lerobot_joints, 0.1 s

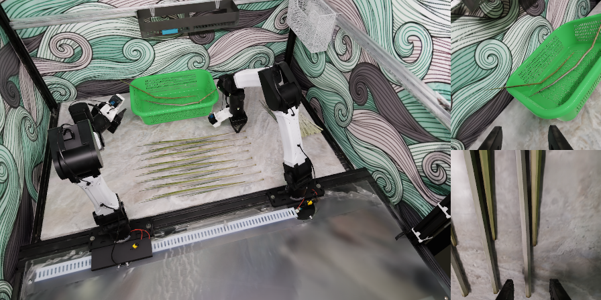R joints 18 118 84 -58 0 -71, 355 -186 29, -2 -2 -100, 100 0 -2, 32. L joints 9 86 35 38 40 42, 412 254 192, 83 -53 -16, -53 -65 -55, 41. Camera -509 94 929, 63 -17 -75, -26 -97 0
{"right_j1.pos": 18.0, "right_j2.pos": 118.3, "right_j3.pos": 84.4, "right_j4.pos": -57.9, "right_j5.pos": 0.5, "right_j6.pos": -71.5, "right_grip.pos": 35, "left_j1.pos": 9.1, "left_j2.pos": 86.2, "left_j3.pos": 35.4, "left_j4.pos": 38.1, "left_j5.pos": 40.5, "left_j6.pos": 42.0, "left_grip.pos": 44}

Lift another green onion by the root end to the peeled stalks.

{"right_j1.pos": 17.9, "right_j2.pos": 118.8, "right_j3.pos": 82.8, "right_j4.pos": -55.6, "right_j5.pos": 0.7, "right_j6.pos": -72.3, "right_grip.pos": 35, "left_j1.pos": 9.1, "left_j2.pos": 86.2, "left_j3.pos": 35.4, "left_j4.pos": 38.1, "left_j5.pos": 40.5, "left_j6.pos": 42.0, "left_grip.pos": 45}
